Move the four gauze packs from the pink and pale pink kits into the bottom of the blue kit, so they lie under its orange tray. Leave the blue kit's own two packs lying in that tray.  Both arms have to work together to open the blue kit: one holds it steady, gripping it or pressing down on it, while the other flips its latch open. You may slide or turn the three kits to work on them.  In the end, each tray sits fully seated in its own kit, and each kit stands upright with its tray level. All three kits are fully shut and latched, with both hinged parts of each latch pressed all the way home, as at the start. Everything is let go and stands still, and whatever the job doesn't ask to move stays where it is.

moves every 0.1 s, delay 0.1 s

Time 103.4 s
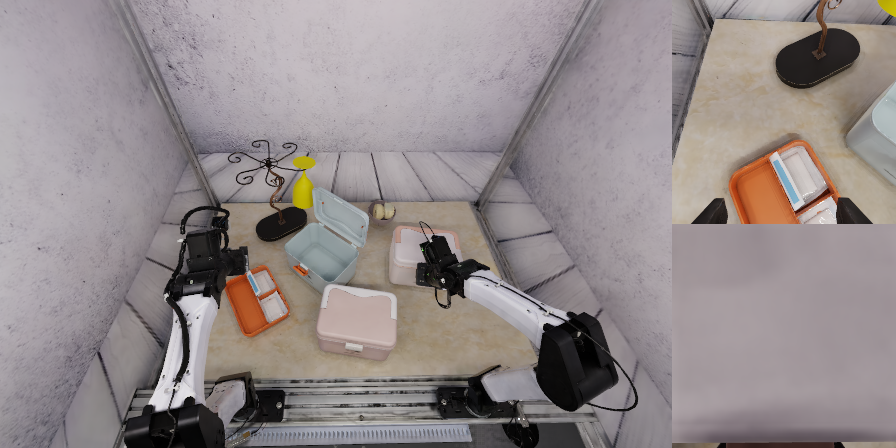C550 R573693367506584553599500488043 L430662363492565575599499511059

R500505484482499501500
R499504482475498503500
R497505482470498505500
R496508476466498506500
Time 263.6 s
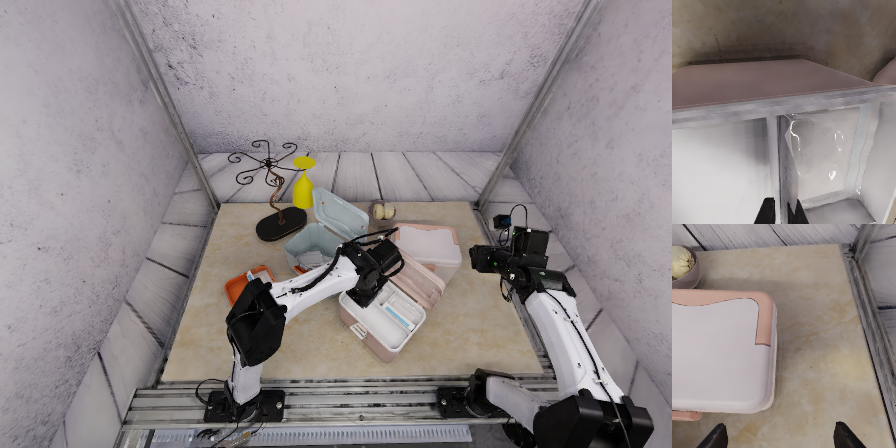C550 R605662369502565576600500497061 L526689346518597519568474569006

L502495500500500499495
L502495500
L502495500
L502496500
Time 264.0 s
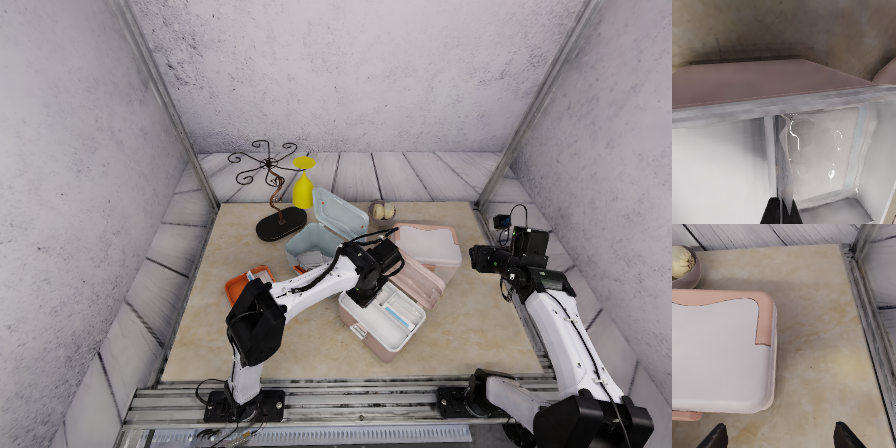C550 R605662369502565576600500497061 L526689346518597519568474569001

L502497501501500499507
L502498501
L501499501
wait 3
L497494498499500502500
L494490496497500504500
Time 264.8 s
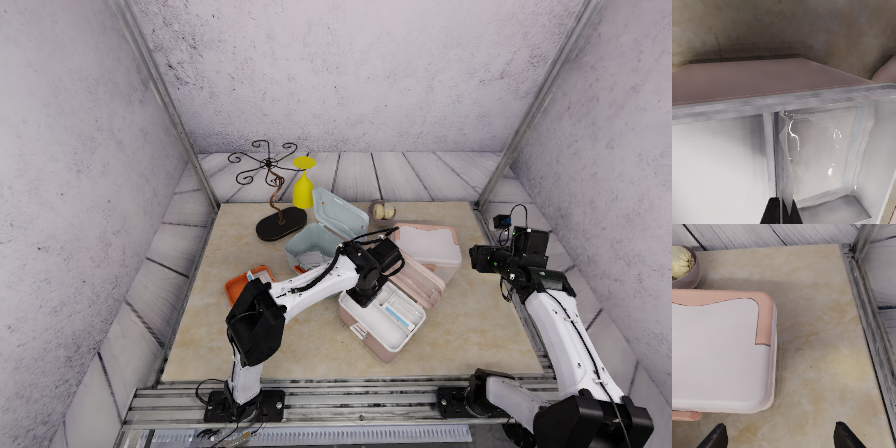C550 R605662369502565576600500497061 L526689346518597519568474569001

L500474501499500501500
L506464506501500499500
L505476504
L500496501498500503500
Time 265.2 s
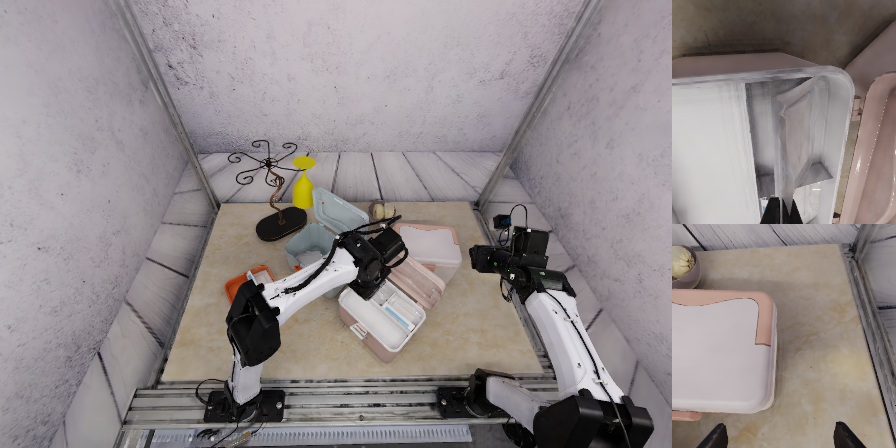C550 R605662369502565576600500497061 L529674348524594523566467568001

L495516497495500507500
L495519497495500507500
L498515500497500505500
L499512501498500503500
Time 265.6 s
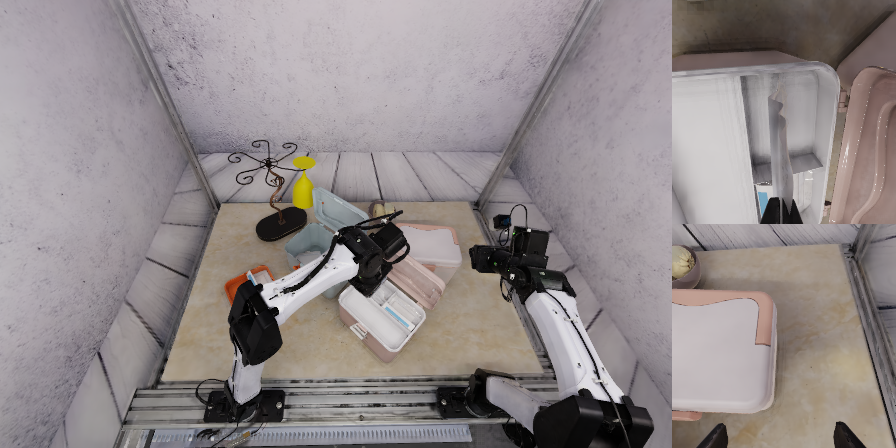C550 R605662369502565576600500497061 L528675347520596520567471569001

L500509501
L500506501
L500504501
L500502501
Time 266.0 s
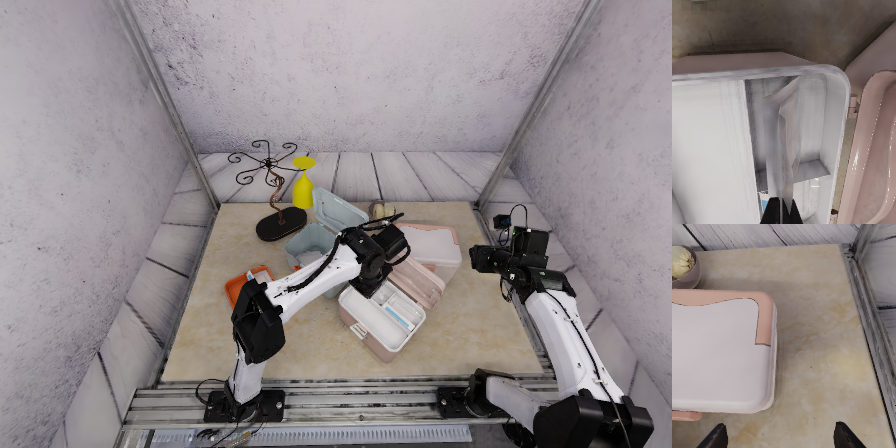C550 R605662369502565576600500497061 L528677347519596519567473569001

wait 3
L497488500504499499500
L494476499508497498500
L493461495515497495500
L493446491521497492500
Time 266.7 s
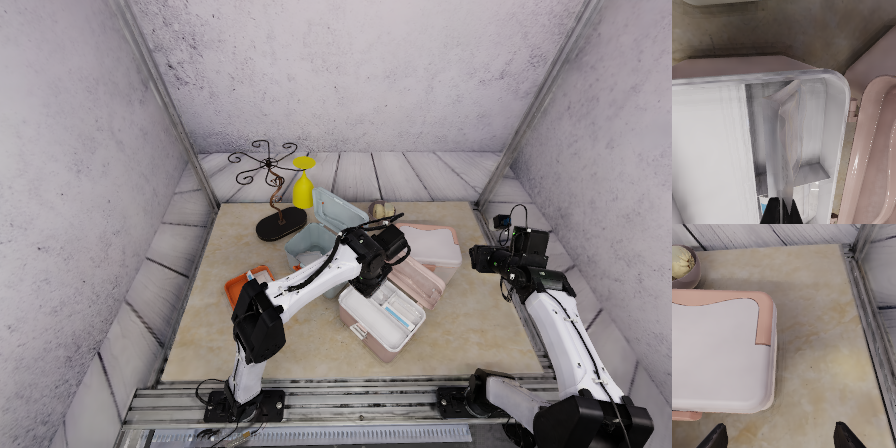C550 R605662369502565576600500497061 L527676348518596523566471569001

L485447501521498494500
L477456517519497498500
L476475525513496502500
L474485532510496505500
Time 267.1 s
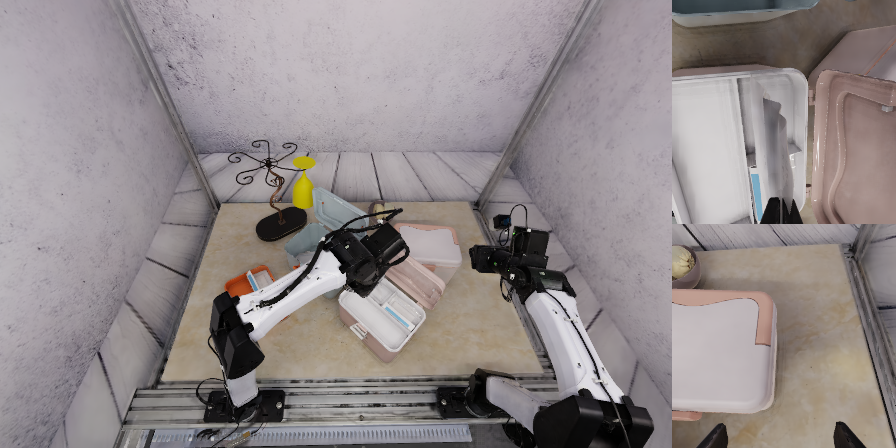C550 R605662369502565576600500497061 L523663349520590539563458565001

L474485534509497506500
L473483538510497507500
L479487530508498506500
L479493529505498508500
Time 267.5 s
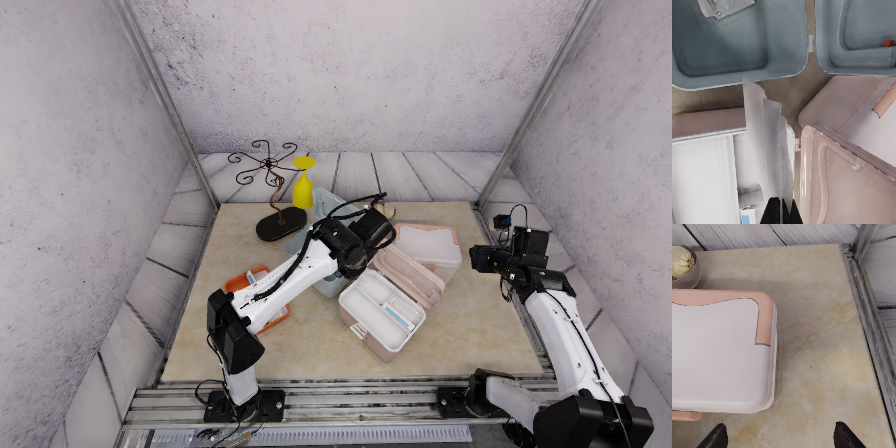C550 R605662369502565576600500497061 L515660359514588546562456565001

L478496530504498508500
L474497537504496508500
L477497528503497507500
L478498528502497507500
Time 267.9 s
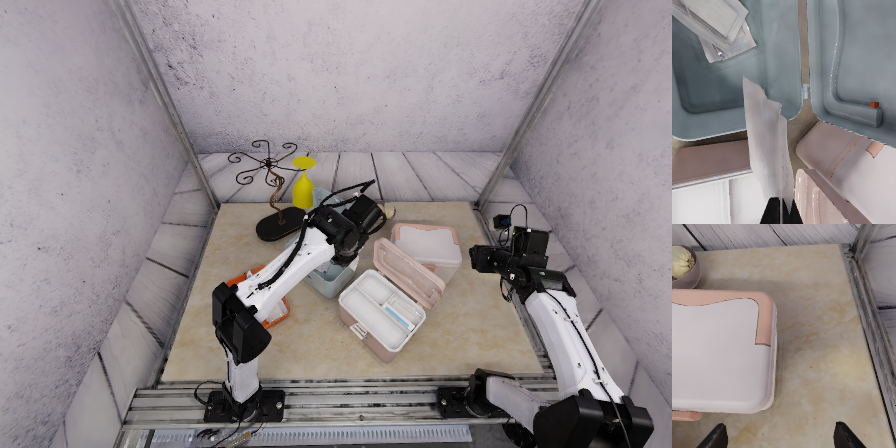C550 R605662369502565576600500497061 L508660369506588547561459568001

L480499527501498507500
L479501528500497507500
L480502525499497507500
L484501517500498506500
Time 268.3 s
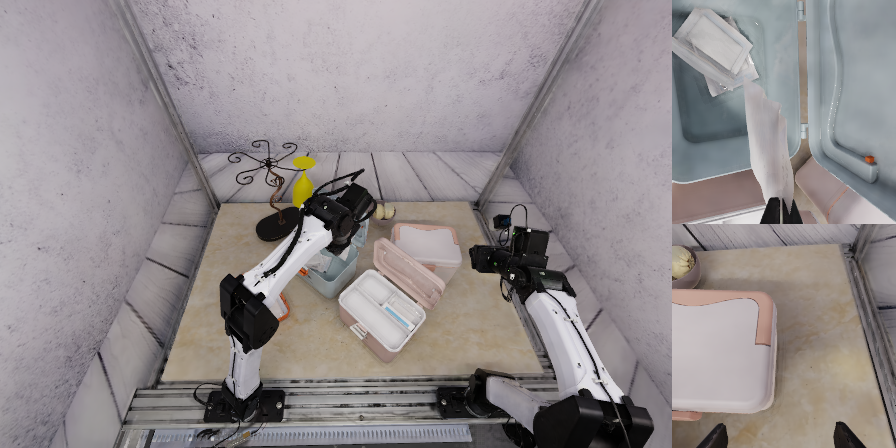C550 R605662369502565576600500497061 L502661378500589546559463572001

L487499513500499505500
L489498510501499505500
L490497512501499504500
L490499510501499504500
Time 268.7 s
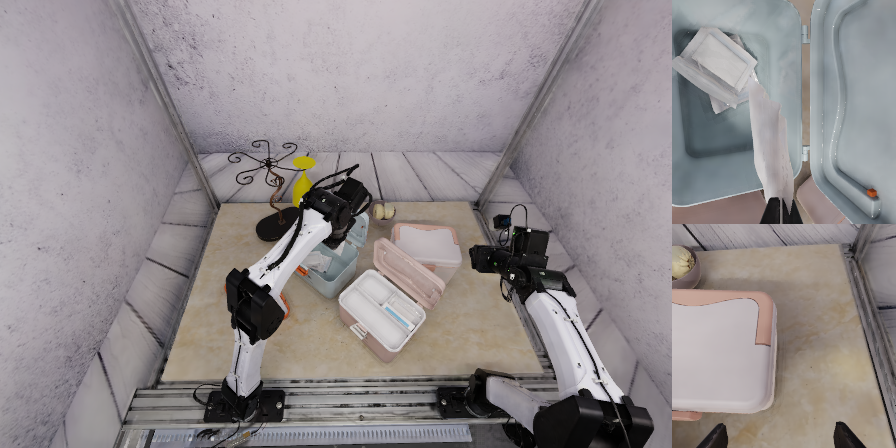C550 R605662369502565576600500497061 L500662381497589545558465573001

L491499509501499504500
L491498509501499503500
L492497510501499503500
L492497509501499503500
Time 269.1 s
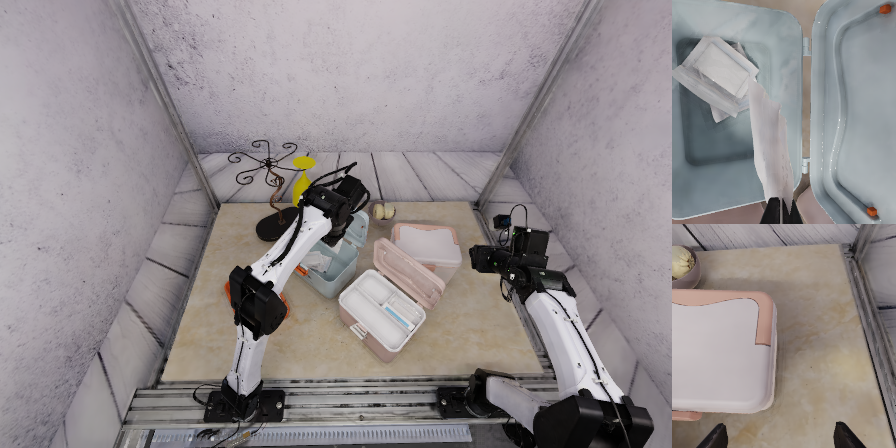C550 R605662369502565576600500497061 L498663384495589545558466574001

L493498505501500503500
L495498502501501503500
L496497501501501503500
L496497501
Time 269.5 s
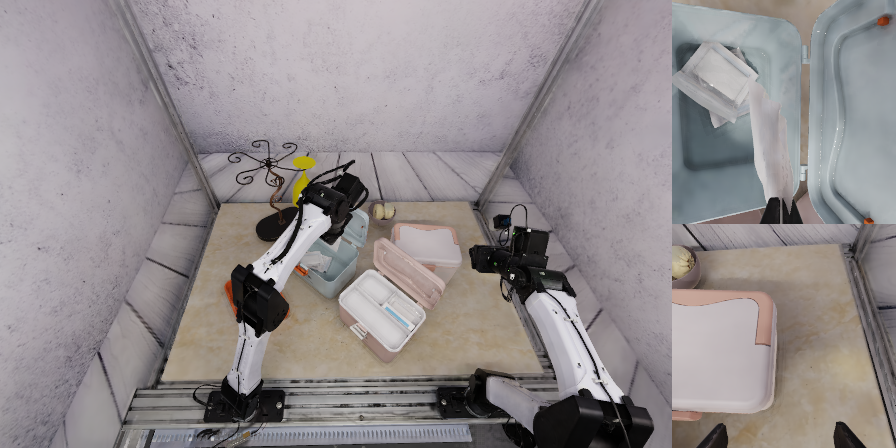C550 R605662369502565576600500497061 L497663385494590544557467575001

L496497501
L497497502
L498498502
L499498501
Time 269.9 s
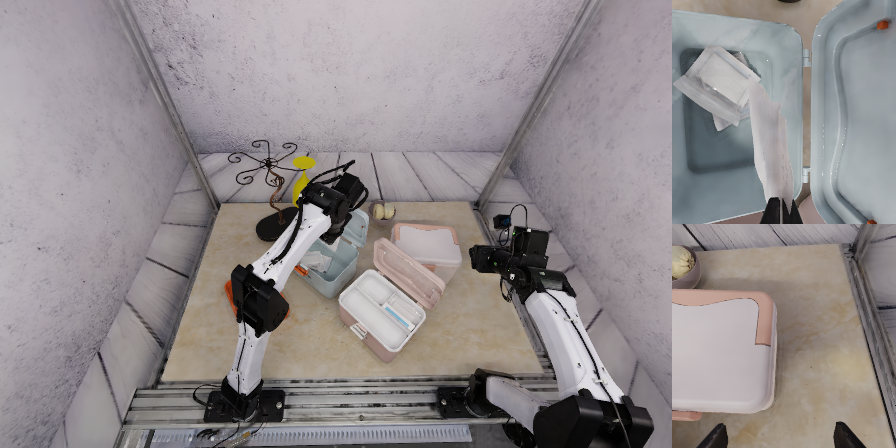C550 R605662369502565576600500497061 L496662385493589545559467574001

hold
hold
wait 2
L504505505502500498500
L507509509504500497500
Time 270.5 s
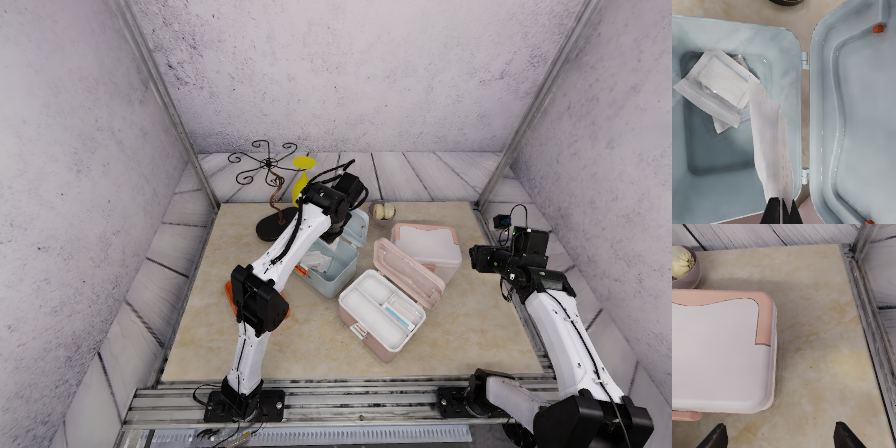C550 R605662369502565576600500497061 L496662385492589545559467574001

L509524510503500497500
L509532509503500497500
L509528508504500497500
L510525509506500496500
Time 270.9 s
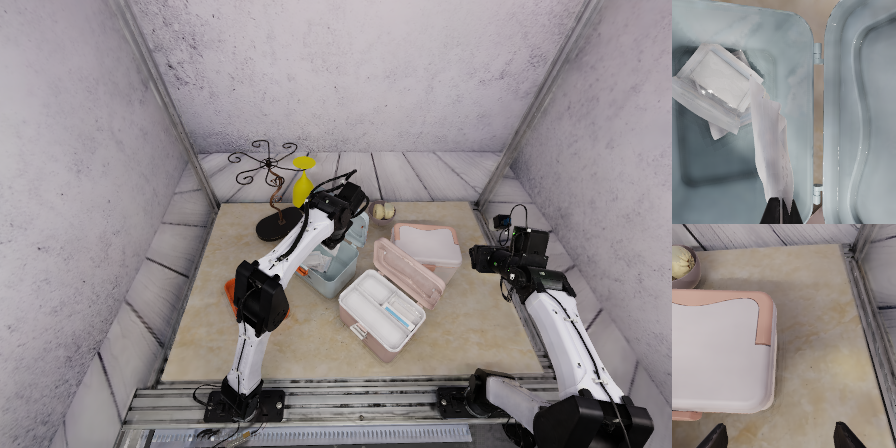C550 R605662369502565576600500497061 L497676387490590542560471575001

L512522510507499495500
L511522508506499495500
L509523505506499495500
L507527502505499495500
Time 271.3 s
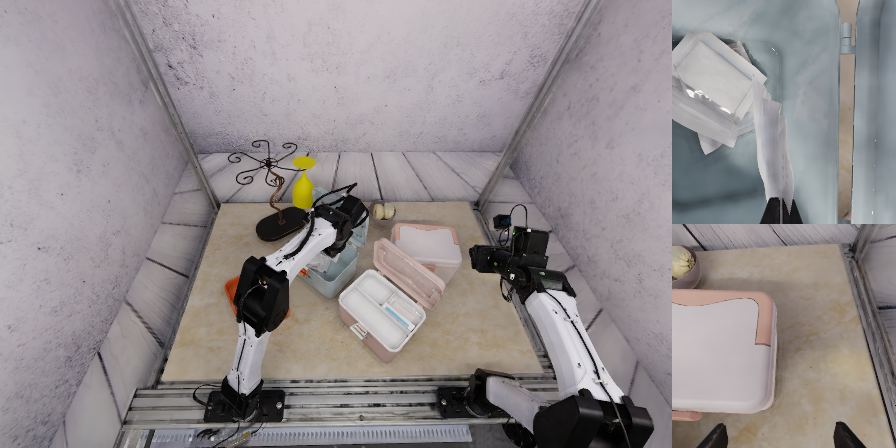C550 R605662369502565576600500497061 L498687389491590543560470575001

L506518500505499496500
L505512500505499495500
L505508500506500494500
L502508498505499495500
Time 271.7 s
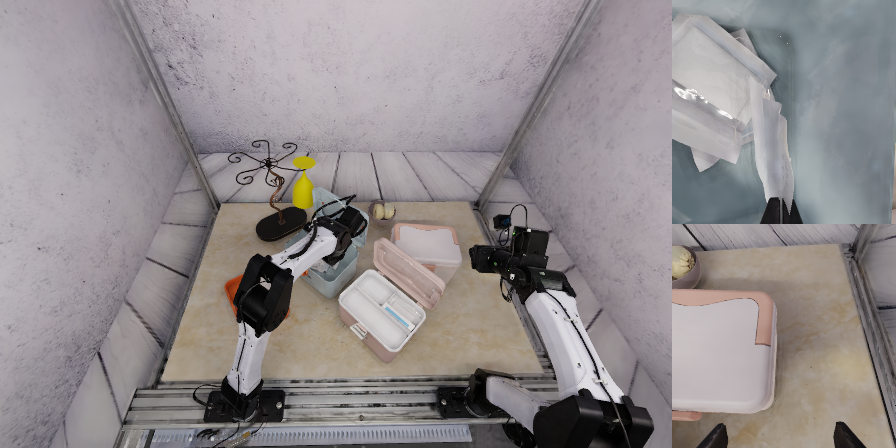C550 R605662369502565576600500497061 L498698388490590543560471575001

L502505495505500496500
L501509493503500497500
L499513490
L498515489
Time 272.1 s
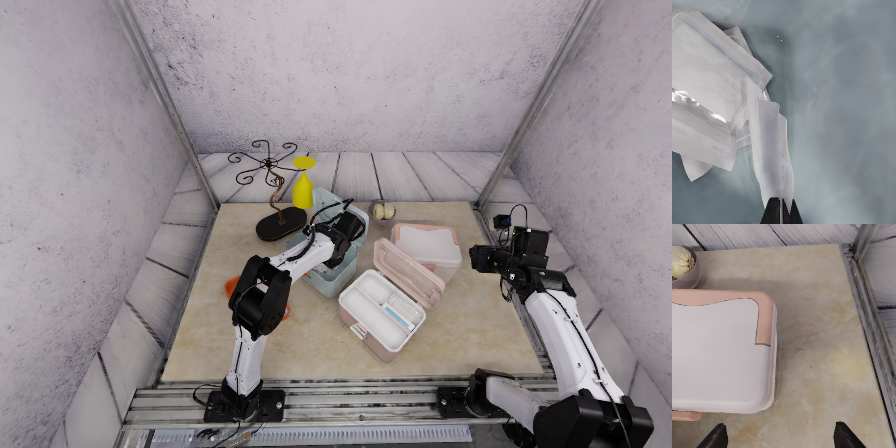C550 R605662369502565576600500497061 L498698389493587549558464573001

L497517487497500500500
L495519485495500501500
L494521482493500502500
L492524480492500502500
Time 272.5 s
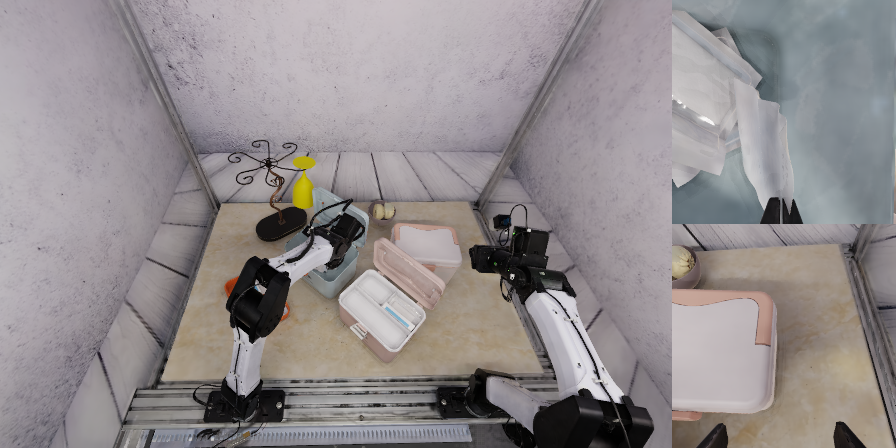C550 R605662369502565576600500497061 L498698390495585552558460571001

L491526478491500503500
L491525477491500503500
L491525478490500504500
L491525478490500504529
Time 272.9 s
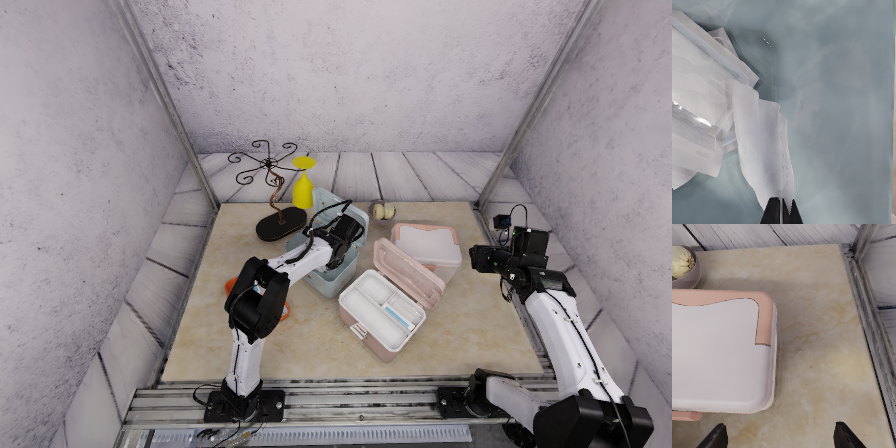C550 R605662369502565576600500497061 L498698390496584554557458570001

L491525477490500504529
L493522480491500503517
L498513488495500500500
L502507493497500499500
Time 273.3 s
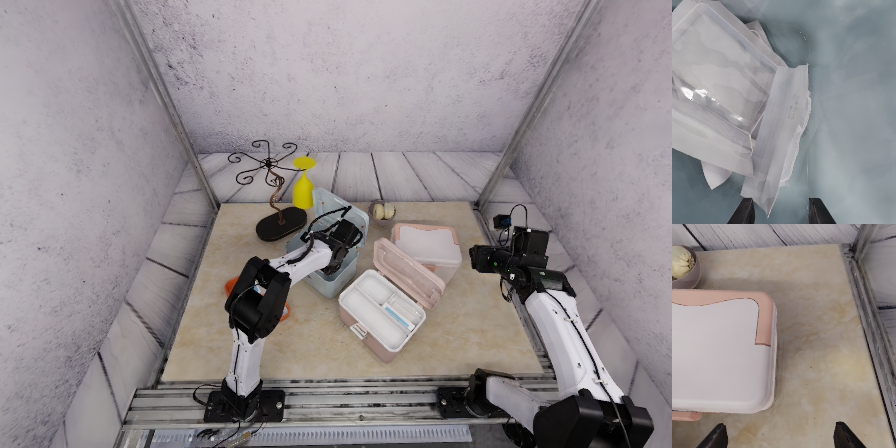C550 R605662369502565576600500497061 L495703385491588547559467573029

L503503496
L503501498
hold
hold
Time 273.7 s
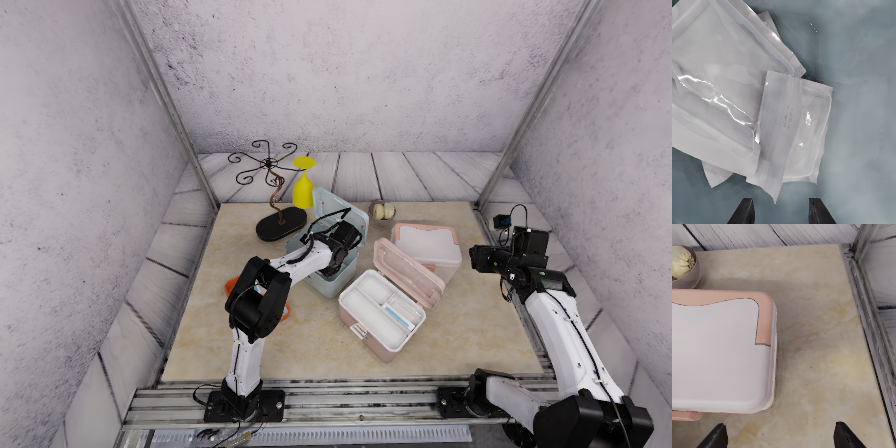C550 R605662369502565576600500497061 L496704384492589545558467574029

hold
L497497496498500501500
L494495492496500503500
L493478491496500503500
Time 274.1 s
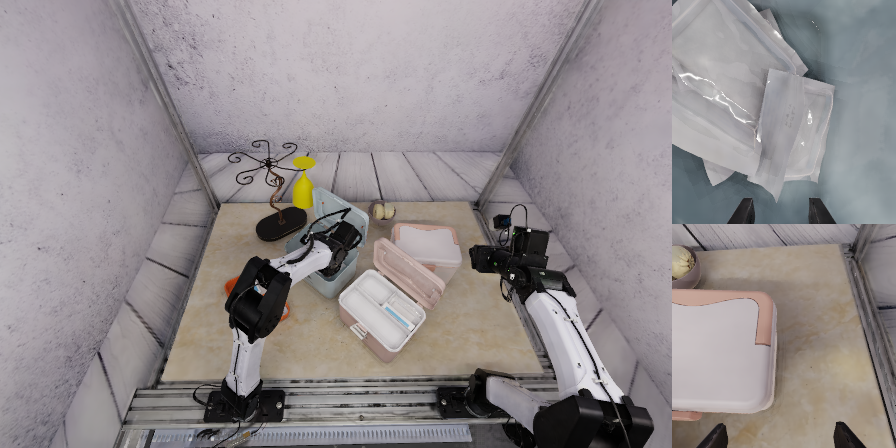C550 R605662369502565576600500497061 L495705383491590543559469575029

L494461492496500503500
L497441496
L497428496
L499421495502499498500
